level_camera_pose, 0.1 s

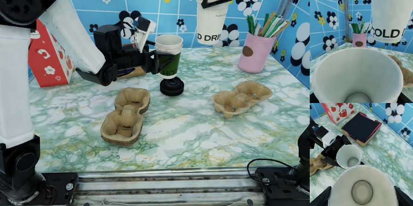R 153 114 544, -63 68 38, 55 4 83, 88. L 31 267 555, 92 2 39, 39 -2 -92, 82. Camera 427, -1 66 75, 100 1 0
R538529386437568538555504583088 L508567389592502539539498408082

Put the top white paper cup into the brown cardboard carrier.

R545530385441566547563502578087 L508567389592502539539498408078
